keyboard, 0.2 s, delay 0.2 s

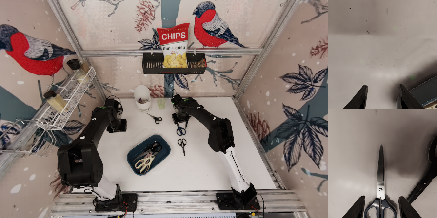R 100 750 511, -7 98 18, 95 1 30, 46. L -266 673 400, 0 98 22, 100 -2 8, 43. Camera 796, -1 77 64, 100 1 0

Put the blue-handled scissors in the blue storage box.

-
